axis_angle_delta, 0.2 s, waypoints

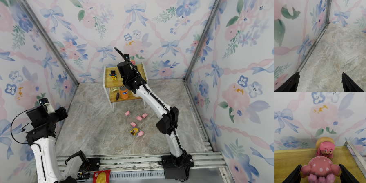R 514 -18 384, 96 -2 -28, 0 -100 4, 62. L 252 433 280, 75 34 -57, 42 -91 0, 77. Camera -100 -71 892, 62 1 -78, -3 -100 -3

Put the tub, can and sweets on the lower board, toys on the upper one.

right position: 0.7 0.5 0.5; rotation: 0.76 -0.44 0.48 3.8; gripper: 5.7
left position: 0.0 0.0 0.0; rotation: -0.96 0.24 -0.16 0.1
